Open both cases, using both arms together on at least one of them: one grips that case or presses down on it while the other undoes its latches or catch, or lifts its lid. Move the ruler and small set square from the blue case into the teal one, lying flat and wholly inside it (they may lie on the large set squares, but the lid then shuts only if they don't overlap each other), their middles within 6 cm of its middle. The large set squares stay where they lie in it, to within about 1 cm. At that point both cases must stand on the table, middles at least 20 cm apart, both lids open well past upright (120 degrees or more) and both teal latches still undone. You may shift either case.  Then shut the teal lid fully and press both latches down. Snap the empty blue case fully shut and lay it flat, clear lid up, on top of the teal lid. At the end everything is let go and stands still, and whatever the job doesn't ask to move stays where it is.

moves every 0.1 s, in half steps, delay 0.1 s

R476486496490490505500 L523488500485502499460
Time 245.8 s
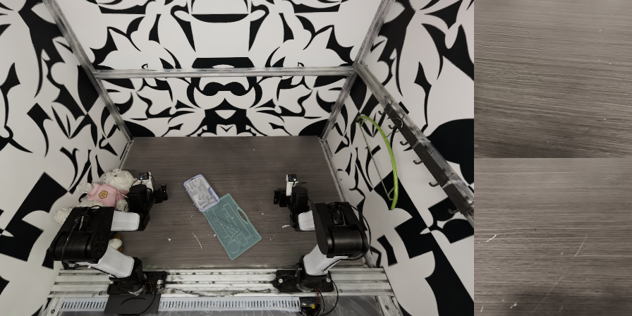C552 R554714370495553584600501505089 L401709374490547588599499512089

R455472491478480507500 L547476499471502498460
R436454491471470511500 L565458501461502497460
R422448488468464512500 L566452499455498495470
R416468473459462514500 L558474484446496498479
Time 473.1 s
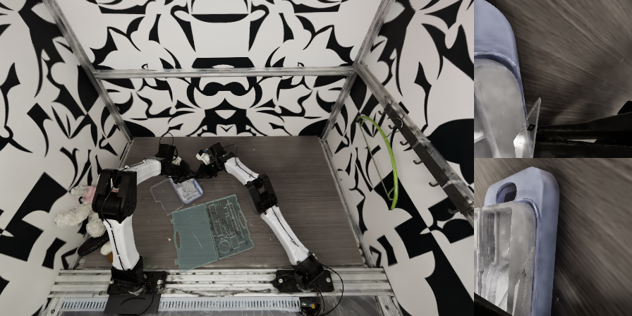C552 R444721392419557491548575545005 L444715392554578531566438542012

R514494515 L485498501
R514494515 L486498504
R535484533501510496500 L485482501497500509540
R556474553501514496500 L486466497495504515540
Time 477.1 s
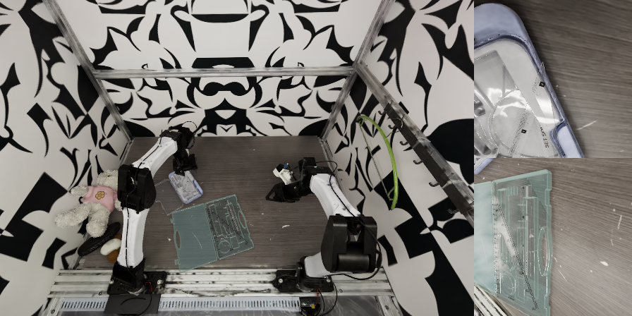C552 R532688344435575511575561526040 L441706389510599503597490523051

R538500445491496490500 L492506487496504507500
R537502447490498492500 L492506487494504506500
R534500450490498492500 L494506487494504506500
R528502455490498492500 L494506487494502504500
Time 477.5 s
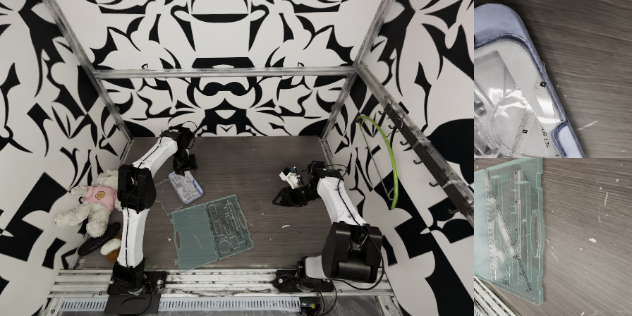C552 R537687340436576511576560526040 L441707389509600502597491522051

R523502457490496492500 L493506489496502505500
R520502460490498492500 L493506489496502505500
R519502462489498494500 L493506489496502505500
R519502462491498495500 L493506489496502505500
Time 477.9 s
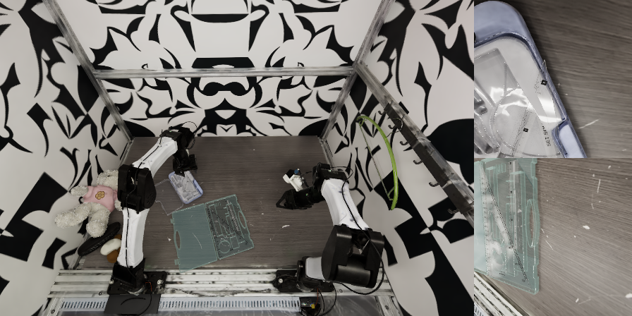C552 R540686337438577510577558526040 L441707388509600502597491522051

R519502464491498495500 L493506489496502505500
R514502467491498495500 L493506489494502504500
R508502471491498495500 L494506487494502504500
R507502475491498497500 L493506489496502505500
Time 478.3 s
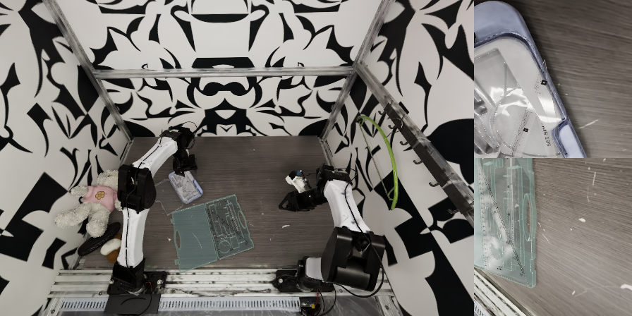C552 R542686335438578510577558526040 L441707388509600502597491522051

R506504477491500497500 L493506489496502505500
R506504477491500497500 L493506489496502505500
R505504479491500497500 L493506489496502505500
R505504479491500497500 L493506489496502505500
R505504479491500497500 L494506487494502504500
R505504479491500497500 L494506487494502504500
R505504479491500497500 L493506489494502504500
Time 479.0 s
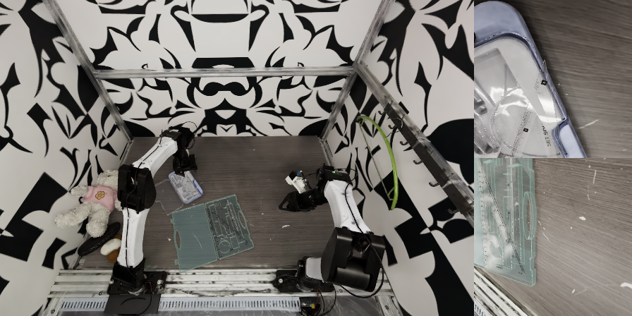C552 R542686334438578510577558526040 L441707388509600502597491522051

R505502480491500497500 L493506489496502505500
R503500486494500498500 L495506490496502505500
R501500492 L493506489496502505500
L493506489496502505500
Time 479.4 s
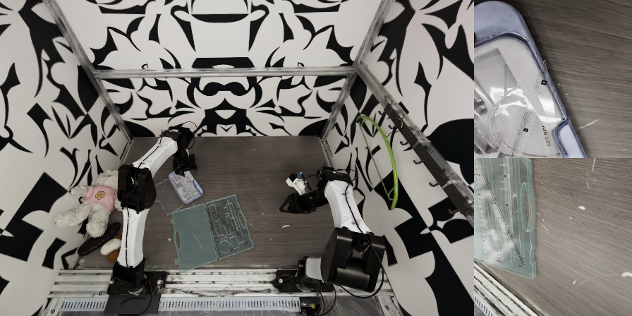C552 R543686332439579507578558524040 L441707388509600502597491522051

L493506489496502505500
L493506489494502504500
L493506489494502504500
L495506490496502505500
L495506490496502505500
L494506492496502505500
L495506490
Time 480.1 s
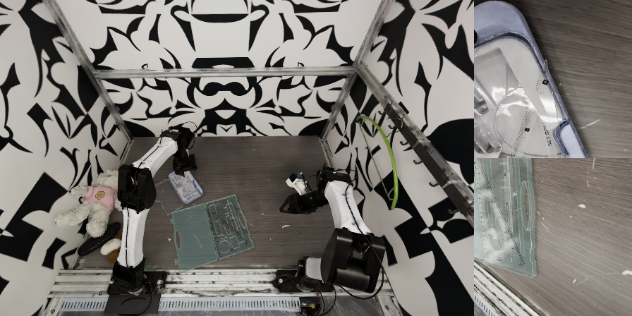C552 R543686332439579507578558524040 L441707388508600502597491522051

L495506490
L495506490
L497506490
L497506490
L495506490
L495506490
L494506492
L495506490
L494506492
L494506492
L494506492
L494506492
L494506492
L496504492
L496504492
L498504495
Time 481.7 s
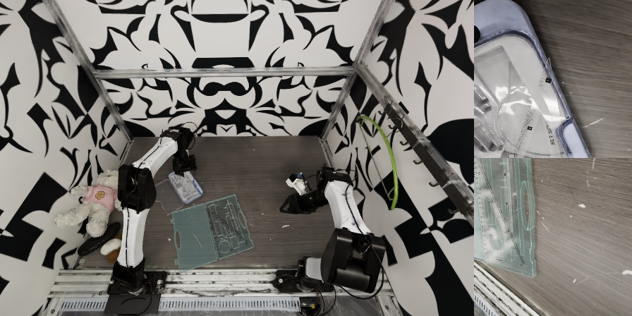C552 R543686332439579507578558524040 L441707388507600501597493522051

L499504496
L499504496
L499504496
L501504496
L501504498
L499504497
L499504497
L501504498
L501504498
L499504497
L501504498
L501504498
L501504498
L501504498
L501504498
L501504498
L501504498
L501504498
L501504498
L501504498
L494516500499502497495
L489526502499502496495
L488526504
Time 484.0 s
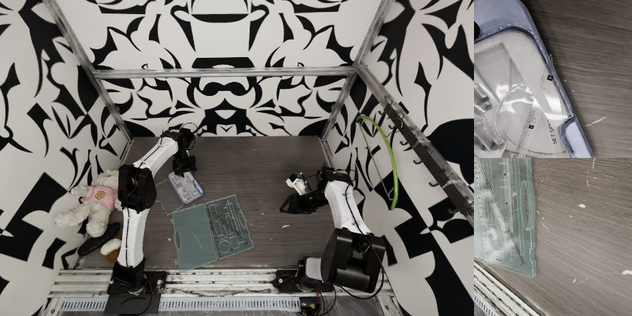C552 R543686332439579507578558524040 L440708386506600499598494521049

L490520509503502492500
L488514517505500491500
L486516516505498491500
L486514516505498491500
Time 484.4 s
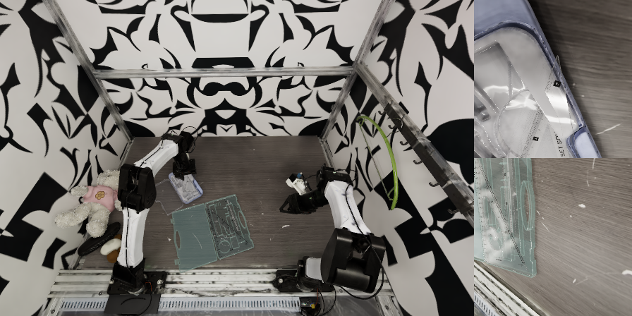C552 R543686332439579507578558524040 L439712386506600498598494519047

L493514514504498493500
L495512513504498493500
L498508512504498493500
L497508509504498495500
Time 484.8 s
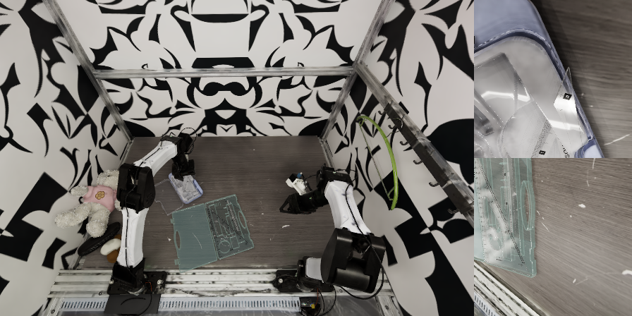C552 R543686332439579507578558524040 L438715386507600498598493519047

L497506509504498495500
L497502509504498495500
L497500509504498495500
L497498509504498495500
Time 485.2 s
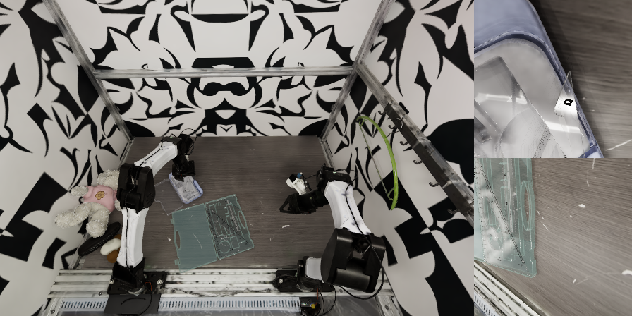C552 R543686332439579507578558524040 L438715386507600499598493519047

L497498509504498495500
L497498508
L497498508
L497498508
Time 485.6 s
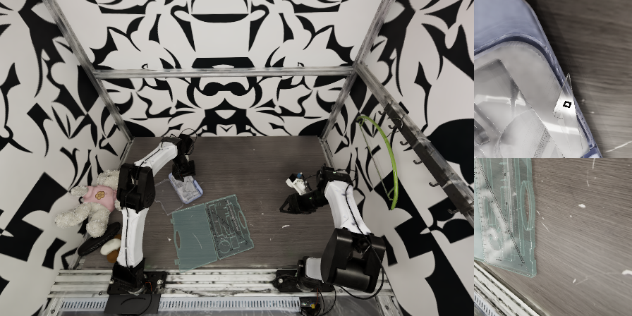C552 R543686332439579507578558524040 L438716386507600499598493519047

L497496509
L497496509
L497496508
L497496508
L497496508
L497496508
L497496508
L496494507
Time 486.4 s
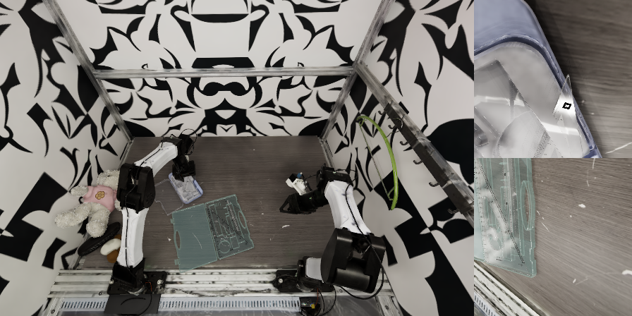C552 R543686332439579507578558524040 L438716387508600499598492519047

L496494507
L496494505
L499494502
L501494503
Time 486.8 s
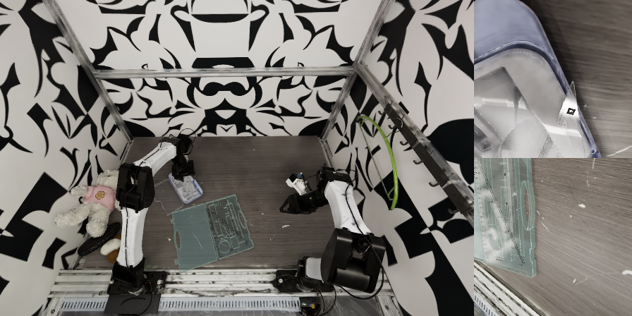C552 R543686332439579507578558524040 L438716387509600499598491519047

L501494503
L501492503
L501492503
L501492503
L501492503
L501492503
L501492503
L499492502
L499494502
L499494502
L499494502
L499494502
L499494502
L499494502
L499494502
L499494502
L499494502
L499494502
L499494502
L499494502
L499494502
L499494502
L499494502
L501494503
L501494503
L501494503
L501494503
L501498503
L501504503
L501508503
L502512501
L501516498
L499520496
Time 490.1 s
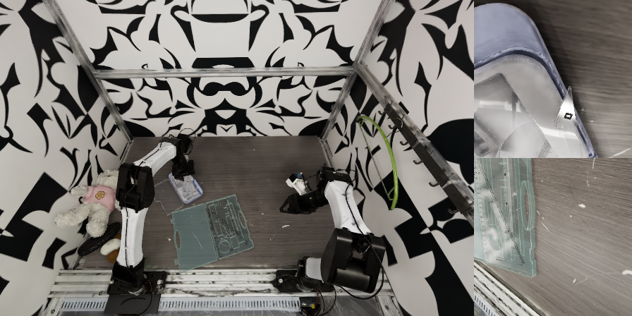C552 R543686332439579507578558524040 L438717388510600501598490519047

L499520496
L499518496
L499516496
L499514496
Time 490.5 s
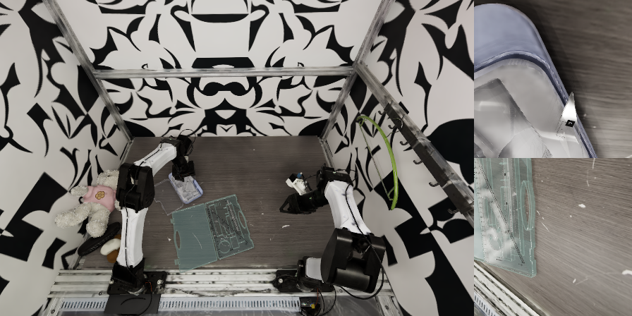C552 R543686332439579507578558524040 L438718388510600501598490519047

L499512496
L500512494
L500512494
L500512494
L500512494
L500512494
L500512494
L500512494496500501495
L500512494496500501495
L500512494
